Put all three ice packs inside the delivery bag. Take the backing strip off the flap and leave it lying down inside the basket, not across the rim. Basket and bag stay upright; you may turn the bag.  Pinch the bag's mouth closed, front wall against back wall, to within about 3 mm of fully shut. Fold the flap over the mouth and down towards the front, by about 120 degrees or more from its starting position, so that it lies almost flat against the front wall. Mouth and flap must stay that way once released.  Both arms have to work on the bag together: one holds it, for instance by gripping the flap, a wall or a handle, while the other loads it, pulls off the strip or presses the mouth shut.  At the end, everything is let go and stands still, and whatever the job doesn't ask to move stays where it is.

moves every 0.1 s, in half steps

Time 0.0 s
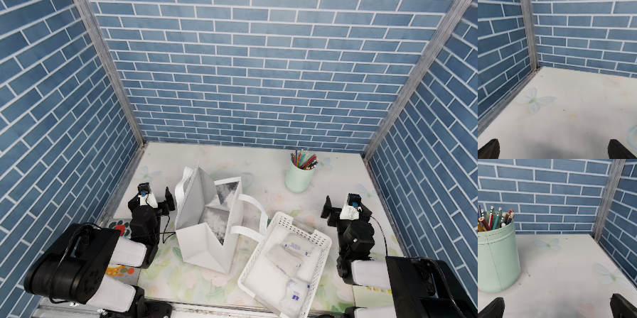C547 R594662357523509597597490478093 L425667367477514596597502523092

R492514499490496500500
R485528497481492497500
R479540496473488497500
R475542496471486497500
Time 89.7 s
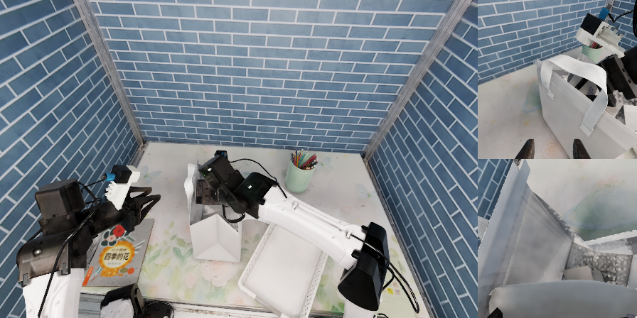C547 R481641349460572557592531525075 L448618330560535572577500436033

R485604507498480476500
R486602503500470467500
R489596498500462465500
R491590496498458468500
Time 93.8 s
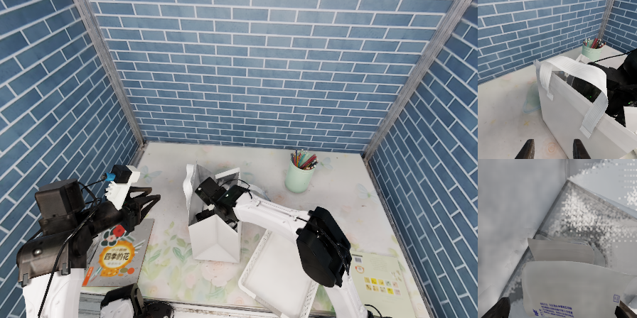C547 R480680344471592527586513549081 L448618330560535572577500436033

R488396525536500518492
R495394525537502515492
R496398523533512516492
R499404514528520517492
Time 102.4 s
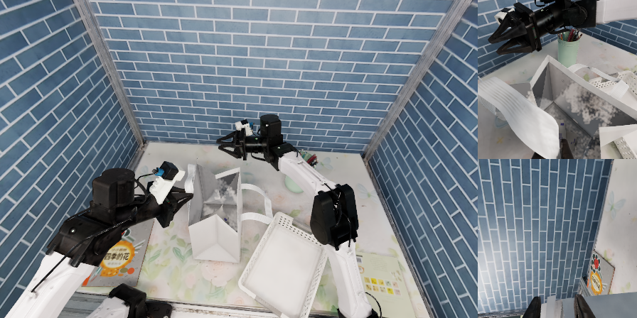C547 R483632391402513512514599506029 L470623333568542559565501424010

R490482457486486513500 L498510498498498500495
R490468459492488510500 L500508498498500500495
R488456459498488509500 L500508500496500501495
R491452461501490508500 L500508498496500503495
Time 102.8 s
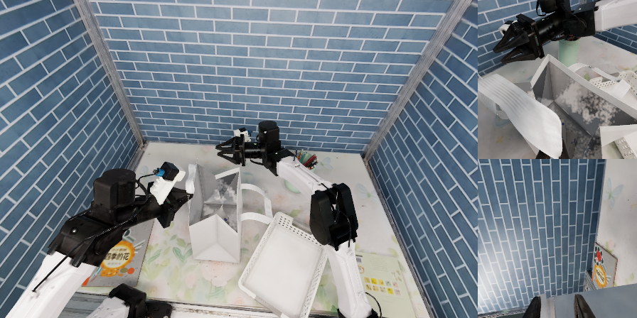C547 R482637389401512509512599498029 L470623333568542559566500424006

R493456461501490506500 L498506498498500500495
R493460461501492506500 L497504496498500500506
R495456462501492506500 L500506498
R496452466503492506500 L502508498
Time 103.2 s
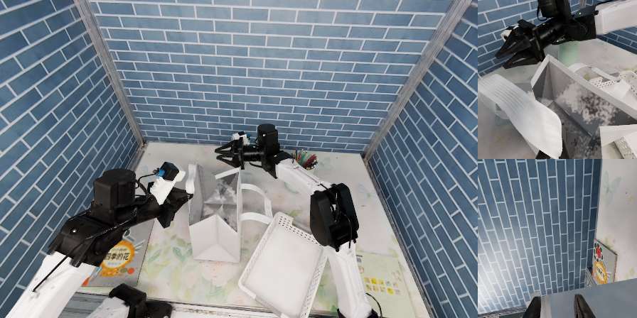C547 R481639387401513508513599494029 L470623333568542559565500424006

R497446470505492507500 L500506498
R497444474507492507500 L498506498
R497444474507492507500 L500506498
R497444474507492507500 L499506496
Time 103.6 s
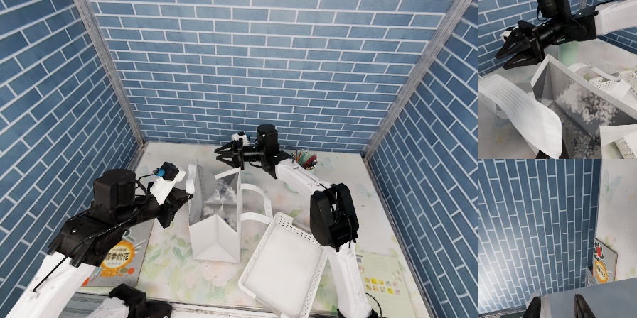C547 R481639386401513507512599494029 L470623333568542559565500424006

R497444474507492507500 L499506496
R498448476507494507500 L500506498
R499462482507496505500 L500506498
R501484492 L500506498
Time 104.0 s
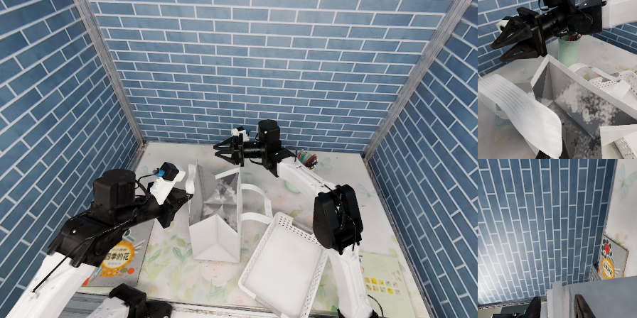C547 R481630383401509505509600499029 L470623333568542559565500424006

R500508500 L499504496
R501522506493502497500 L499504496
R501522506493502497500 L499504496
R499518506 L500504498
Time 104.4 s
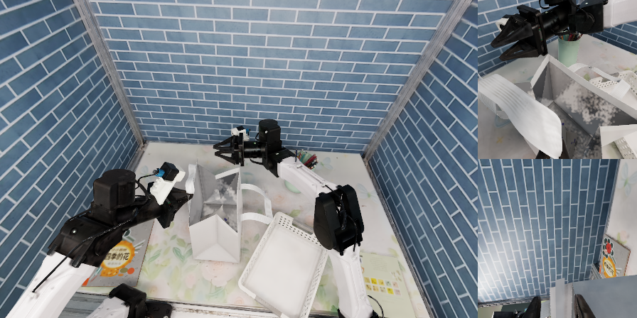C547 R481630382400509504509600499029 L470623333568542559565500424006

R499516506 L500504498
R499514506 L500504498
R499514506 L501504496
R499514506 L501504496
R499514506 L502504498
R499514506 L500504498
R501512504 L500504498
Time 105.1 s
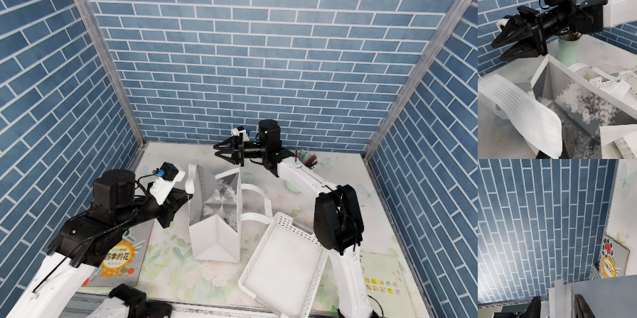C547 R481631383401509505509600498029 L470623333568542559565500424006

R499510504
R501508504
R500506502
hold
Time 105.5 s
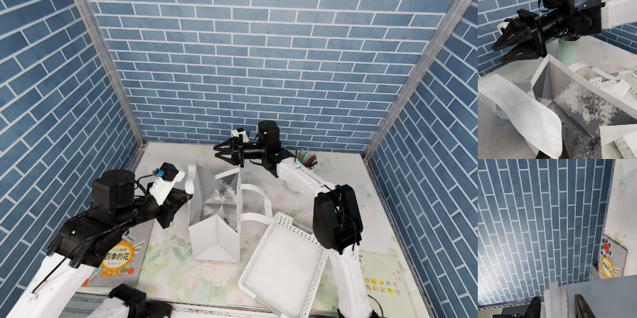C547 R481632383401510505510599497029 L470623333568542559565500424006

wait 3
R480496493502498500500
R461496487502496500500
R461494487
R454492482502494502500
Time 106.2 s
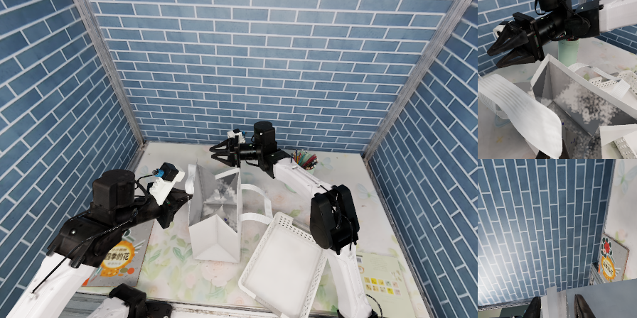C547 R477633382401510503510599497029 L470623333568542559565500424006

R458490483502494502500
R465486488
R469486487
R475488486
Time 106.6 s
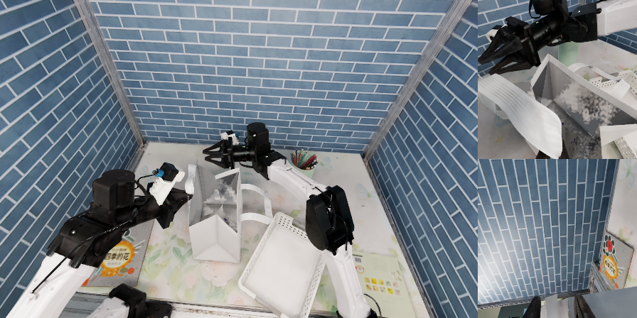C547 R472633379401510501510599497029 L470623333568542559565500424006

R477488486
R484486489
R486486488502500502495
R485486486504500501495
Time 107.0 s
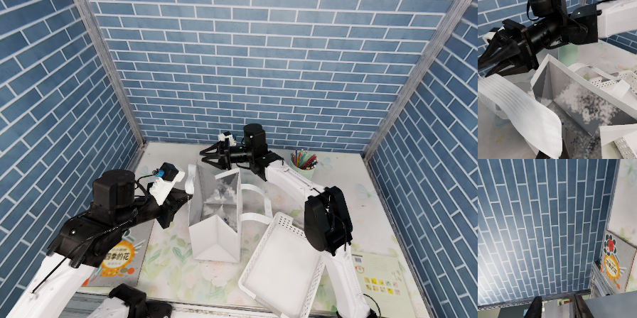C547 R470633378401511501511599496027 L470623333568542559565500424006

R485486483
R487486482
R489486486
R494484487
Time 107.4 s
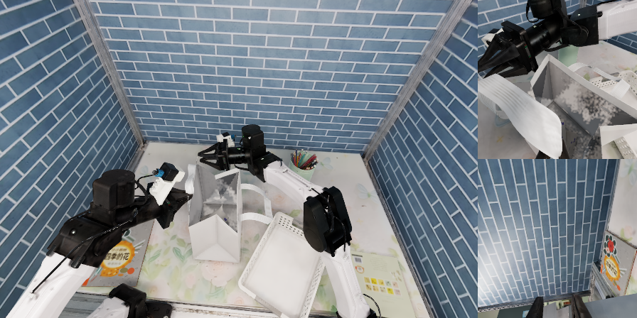C547 R468634378401511502511599496025 L470623333568542560566500425006

R495484487502498502495
R495484487502498502495
R495484487502498502493
R495486487502498502493
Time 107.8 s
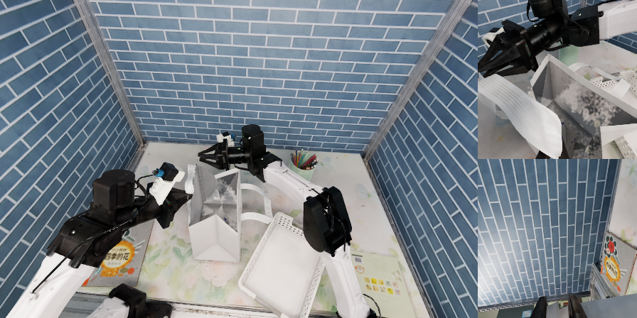C547 R468634378401511502510599497017 L469623333568543560566501425006

R495486487502498502493
R496486489500498502494
R499484492502498502495
R504482497502500502495
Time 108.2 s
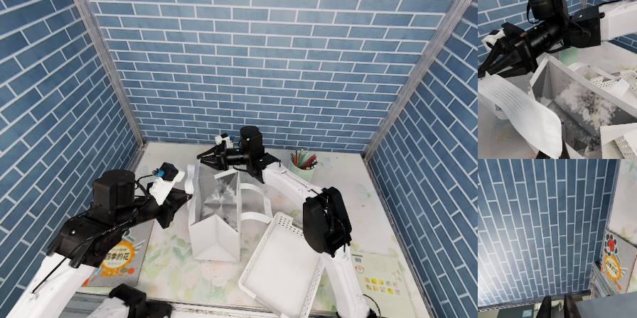C547 R467634376401511501511599496011 L469624333568543560566501425006

R504482497504500501495
R504482497504500501495
R504484497505500503506
R502484500
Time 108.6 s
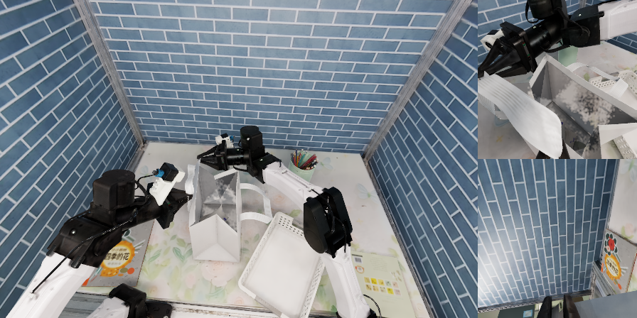C547 R467634376401511502511599495010 L470623333568543559566500424006

R502486500
R502486500505498503500
R502486500
R500488500
R500488500
R500488500
R500488500
R500488500
R500488502
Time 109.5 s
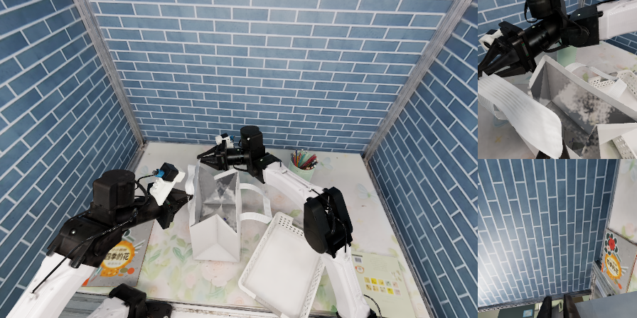C547 R467634376401511501511599496010 L470623332569543559565500424006

R502490502
R500490502 L498502502
R500490502 L497502505
R500490502 L497502505
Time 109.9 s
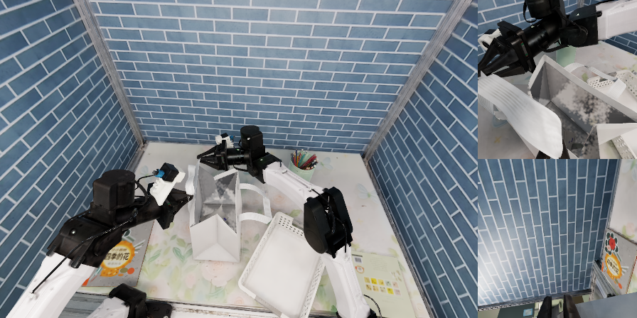C547 R467633376401511501511599496010 L470623332569542558564500424006

R500492502 L497502505
R501494504 L497502505
R501496504 L497502505
R501496504 L497502505
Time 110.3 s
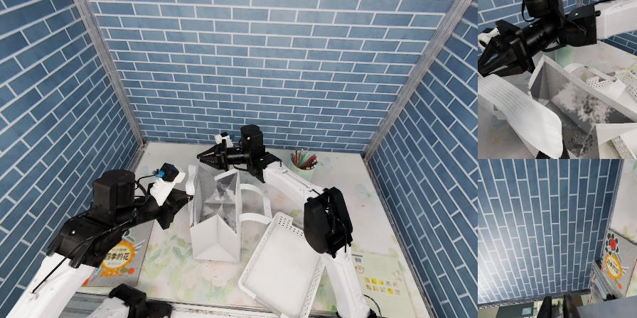C547 R467633376401510500510599498010 L470623332570542558564499423006

L497502505
L497502505
R502508512498504498500 L498502500
R506536519488508492500 L499500494
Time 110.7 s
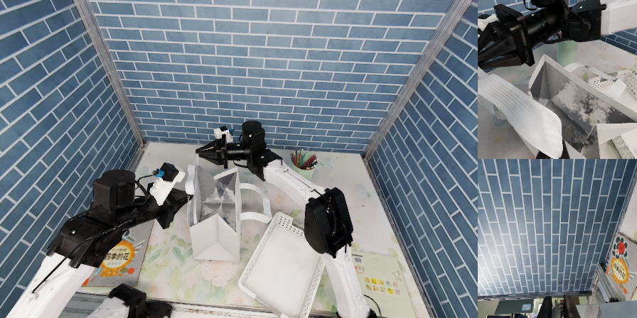C547 R467626376400506500506600504010 L470623332569543559565499424006

R507544529486508490500 L498500490
R506546533484510491500 L499500484
R508554541484510489500 L501500482
R506574546479512486500 L502500479
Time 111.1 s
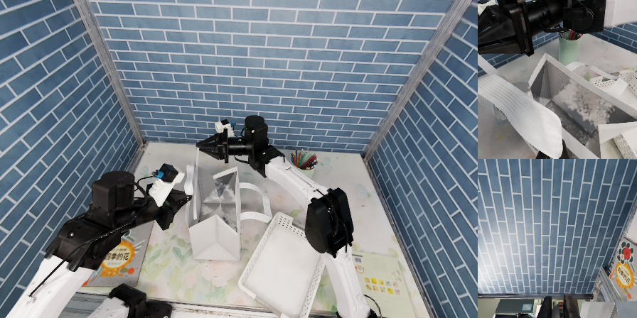C547 R468619377400502501503600509010 L469623332567543560566501425006

R505588550475512484500 L502500479
R502602553472512483500 L502500479
R502612555470512483500 L502500479
R502612555470512481500 L504500479
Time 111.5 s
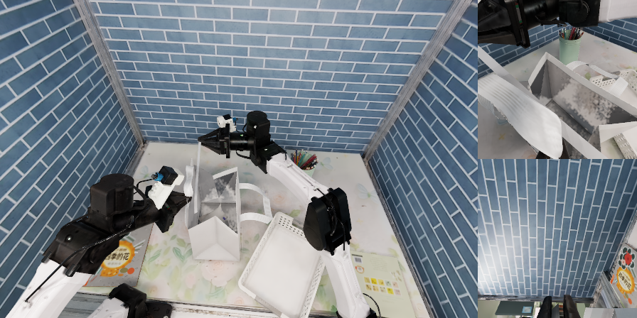C547 R469617380400501503502599511010 L469623331567542561567502425006

R500610547470510483500 L505500483
R497604539472510483500 L504502491
R496604531472508483500 L504502497495504497500
R493604530472508483500 L504502497495504497500
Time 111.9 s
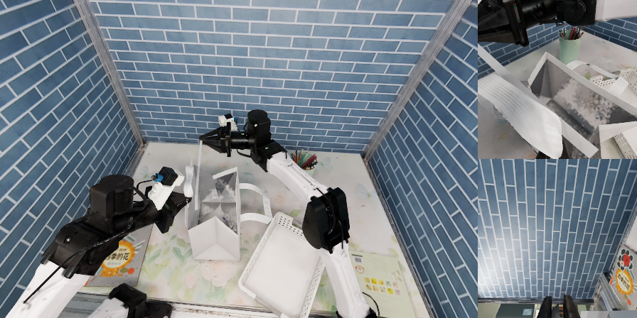C547 R470618382400502504502600509010 L469623330567542561567503425006

R493606530472508483500 L506502501495504497500
R495608529472508483500 L505500507497504496500
R495600525475508484500 L506500509497504496500
R499574516481506487500 L505500505
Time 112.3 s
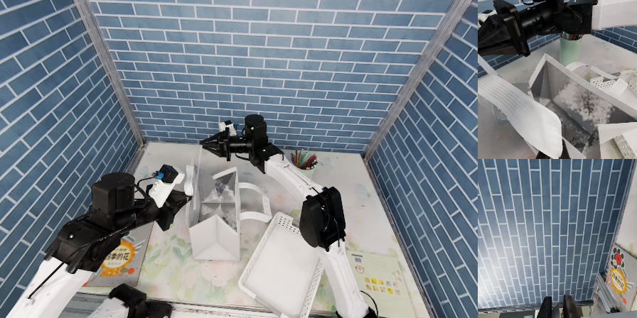C547 R469628386401508507508600500010 L469623332567542561567501426006

R501540506489502494500 L504500499
R502512500 L503498495
L503498495
L505500493
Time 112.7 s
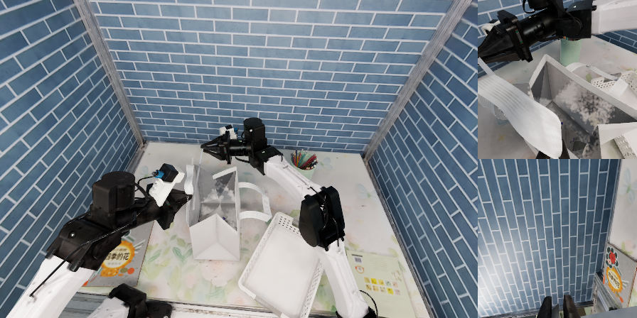C547 R470631386401510508510599496010 L469623332567542561567501426006

R500496498 L505498493
R500494498 L505498493
R500492498 L505498495
R500492498 L505498495
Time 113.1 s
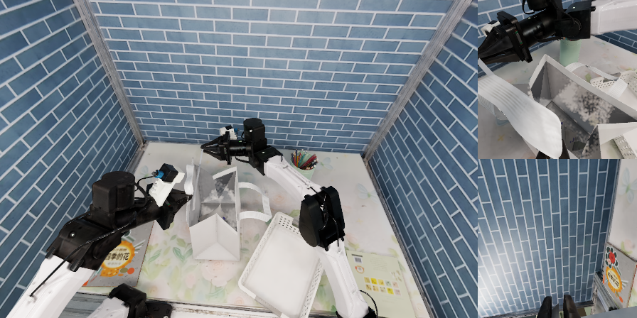C547 R470632386401511508510599496010 L469623332567542561567501425006

R500492498 L505498495
R502494498 L503498495
R500494498
hold
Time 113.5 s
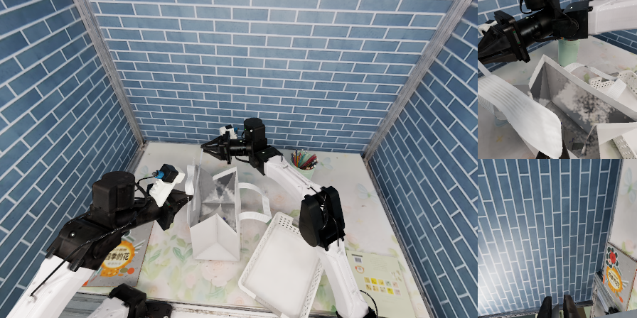C547 R470631386401510507510599497010 L470623332568542560566501425006

hold
hold
hold
R517488495498500498500
R537476491495498497500
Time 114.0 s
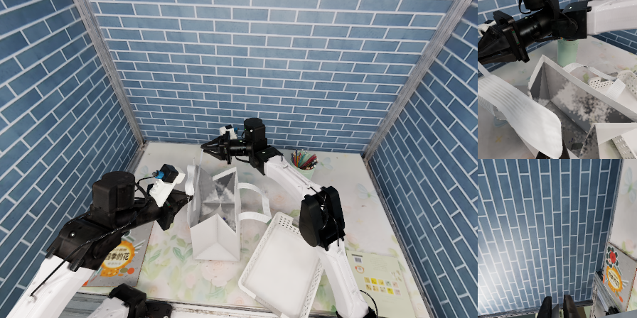C547 R470632386401510507510599496010 L470623332569542559565500424006

R553472488491498494500 L498500500500500500514
R564456484489498494500 L498500500500500502508
R578450469488504488500 L498494502502500500515
R585454456484508481500 L501476514512498498509
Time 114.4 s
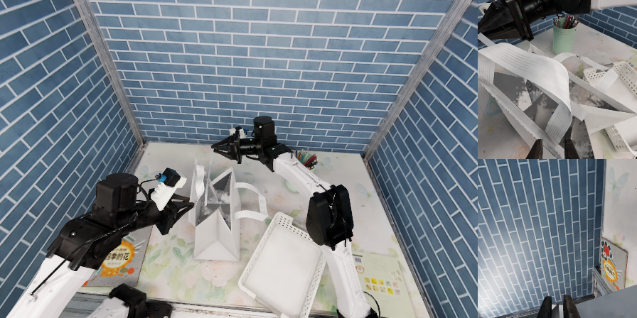C547 R480632387402516508515598487010 L470628329568549555564495424022

R573466454484508479500 L501470518516498497507
R572472450485510476500 L489458508518498497500
R576486447485512474500 L477450496520498496500
R577496445483514473500 L469444485517498495500
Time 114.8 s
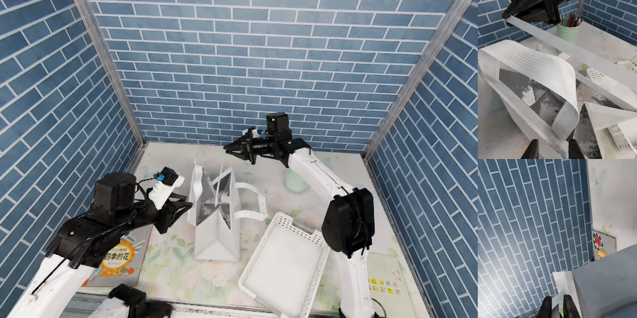C547 R491629381404526511523595479010 L467627330567549556566496425026

R581490442486514470500 L469456485515502495495
R584486440488514470500 L472468489513504495500
R582486436491512471500 L475482495512506498500
R583492432490510469500 L477500508510508498492
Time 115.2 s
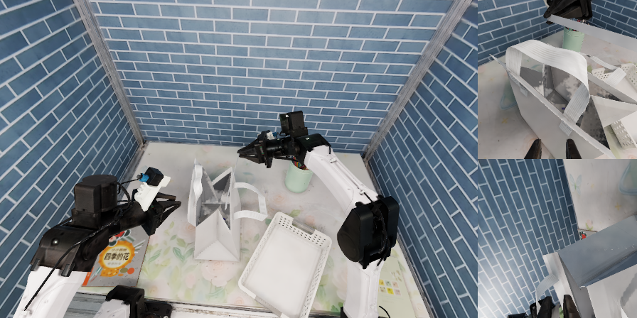C547 R502627376408537515531591472010 L461625329565546560569497427021

R585496429490510469500 L477516520510510498495
R581500430488508470500 L479528530510510498494
R582504424488508468500 L494538534511518494494
R581504422488508468500 L509530535520526488495
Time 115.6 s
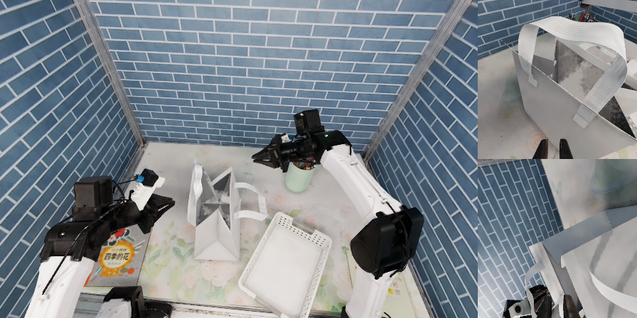C547 R515626368415550519542584466010 L456632333567547558567494426010

R577506421488508468500 L516518534526528485500
R578506418488508466500 L523512534531530480500
R582508418490506465500 L527508536534532477500
R577510421488506466500 L525506534535530479500
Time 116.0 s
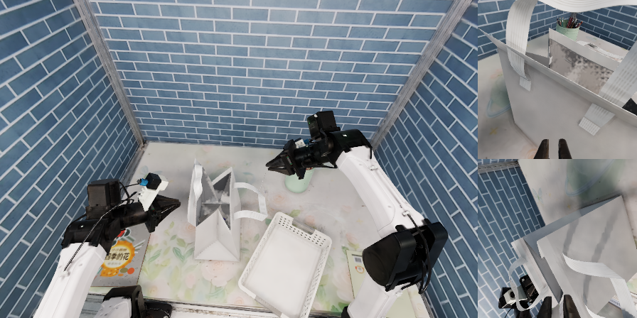C547 R526626360424561521551577461010 L459641337578537551558490419009

R580516418487508464500 L527504534536532477495
R580518418487508462500 L529502535540534476495
R568518426488506468500 L525496528537528479500
R570520430487508464500 L536482518532520486500
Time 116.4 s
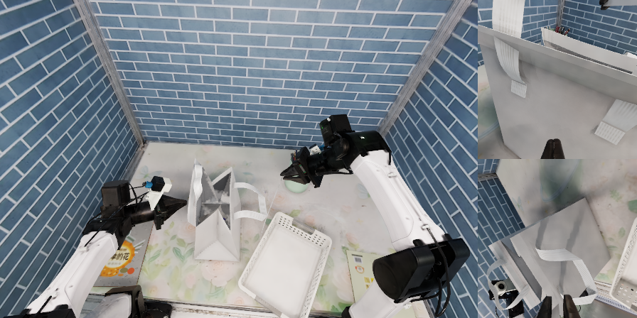C547 R536628352435572522560567456010 L462647342587526543547490412000

R572528430485510460500 L550470509529512493500
R574538429482514457500 L565470502524508496500
R577544431479518455500 L566478504516502497500
R572548438479520455500 L557480512514494497500
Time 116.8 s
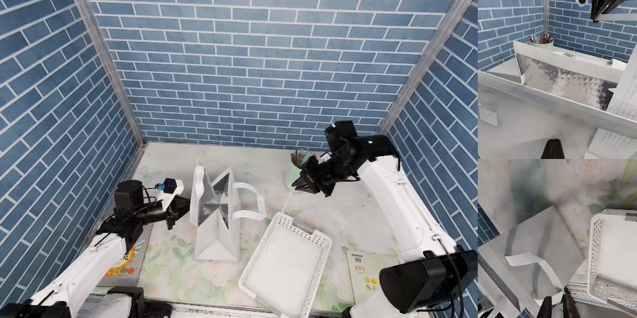C547 R545633346450584521567553448010 L472646340591522537538495408000

R569552443479522455500 L550480515512490498500
R562556448479526455500 L540482517512490498500
R558558451481528455500 L533482516509490496500
R551558454483528454500 L527480515509490496500
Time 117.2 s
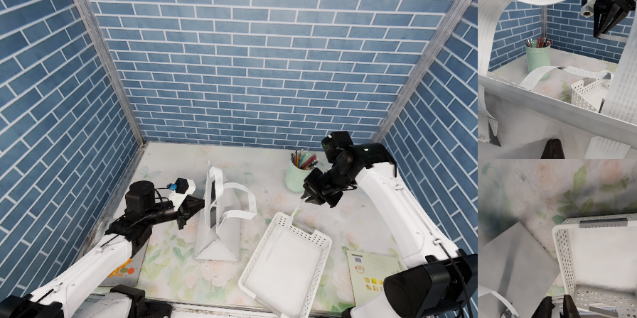C547 R553643341470594517569534436010 L480646341590521537539496408000

R545558459488530455500 L525478514508490497500
R544558463494532454500 L514464512508492497500
R542560466496534454500 L508452513508492497500
R539560470502534455500 L504438511508494497500
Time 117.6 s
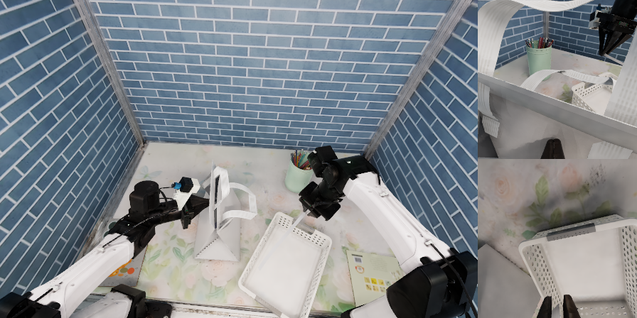C547 R557655336491599513566516427010 L482645341589522539541495409000

R538560475508536456500 L504424509509496496500
R530566474510528464500 L509426506511498496500
R522566474511520470500 L516440501509498496500
R517548481510514478500 L518456501509500496500
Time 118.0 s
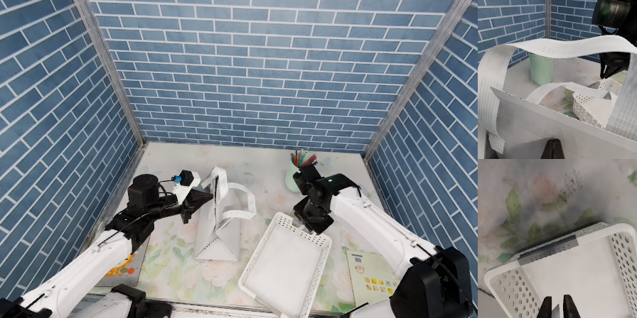C547 R559668332507599514560507420010 L483639342589522540542496409000

R514548487509510484500 L527462501509498496500
R515552493508506488500 L533464502509498496500
R517562491504504489500 L539464503509498494500
R514564489502502489500 L542466505509498494500
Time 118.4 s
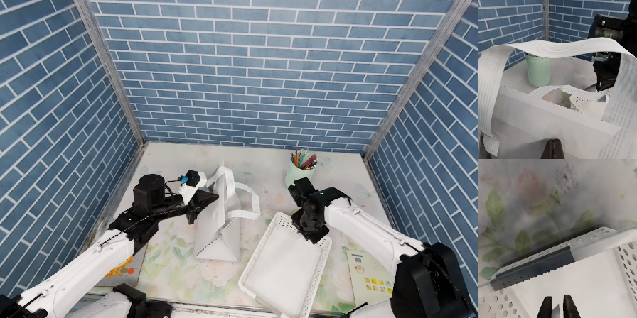C547 R559678331510598516558507419010 L487638341589523540542497409000

R513562492501502492500 L530470509509498494500
R513564492500502490500 L518472509509498494500
R512562490498502490500 L492472510507498495500
R512558488496502491500 L472472511507496495500
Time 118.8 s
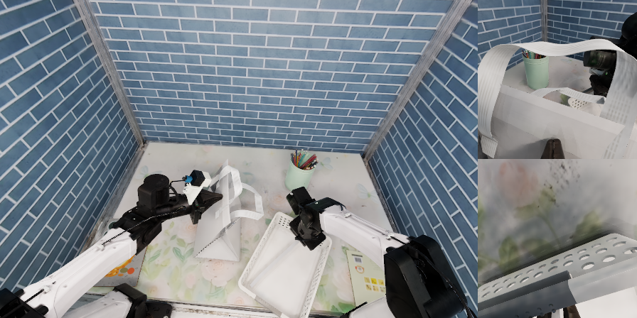C547 R560689331511598516558507419010 L489637341589523540541497409000

R516552479492500489500 L459472508507498495500
R520552468487500486500 L452470505509500494500
R520534468489500486500 L463480497511504496500
R517518472492500487500 L472492491511508496500
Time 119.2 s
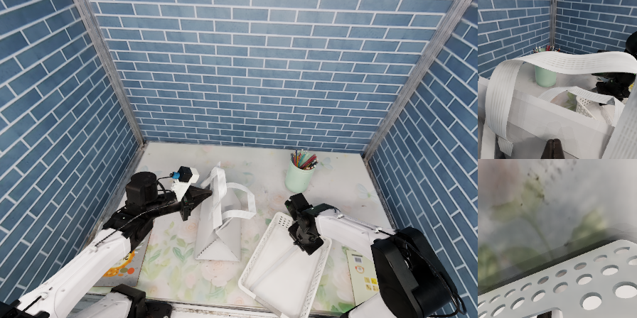C547 R560696329512598514557505418010 L481636344588522543545496411000

R516506477492500489516 L486510490509508496500
R516504479492498489516 L492524489510506498500
R516504479492498489511 L501520492512506498500
R516504477492498489500 L504510497514504497500
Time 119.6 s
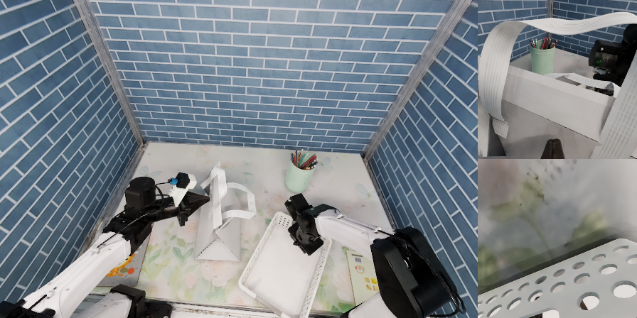C547 R561696329512598514557505418025 L480642342589523540543493410000

R516504479492500489500 L505500503515502495500
R514502479492500491500 L507500505515502495500
R510500486495500493500 L507498503514500497500
R504500491 L511494502514500497500
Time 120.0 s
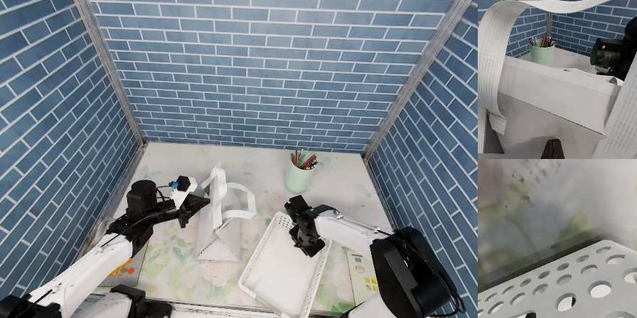C547 R562697327516598511558500418025 L480645342589522540542494410000

R501500496 L513492504514500497500
L515496503513500495500
L511496506511498496500
L507494507509498496500
